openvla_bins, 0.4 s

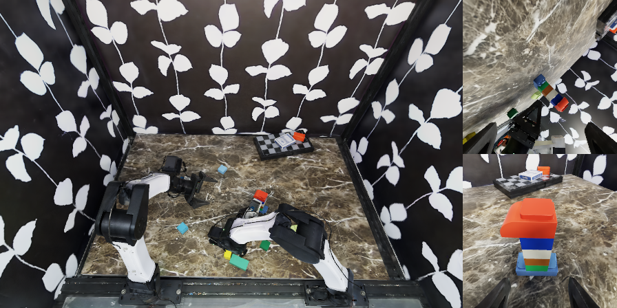R 98 231 894, 45 -41 79, 87 37 -31, 60. L -85 153 912, 84 26 48, 35 -93 -11, 92. Camera 898, 1 -64 -77

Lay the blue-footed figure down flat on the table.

126 120 137 129 124 127 168 128 128 128 127 128 128 250
